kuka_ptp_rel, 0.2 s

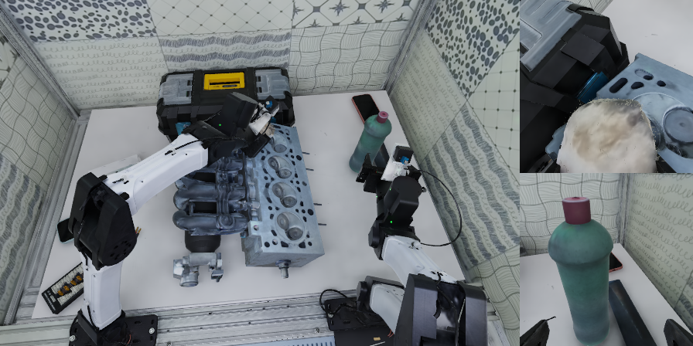R joints -17 61 13 39 0 0, 331 -400 163, 95 -28 -17, -28 -96 0, 87. L joints -44 119 104 -26 -9 17, 447 -74 175, 63 -40 -66, -71 -64 -29, 56. Camera -90 -45 826, 53 -3 -85, -8 -100 -1

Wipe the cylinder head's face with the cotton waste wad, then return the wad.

R: GRIP(87.8)
L: PTP_REL {A1 -2.36, A2 -3.57, A3 -5.76, A4 2.78, A5 -1.82, A6 -1.55}
L: GRIP(49.8)
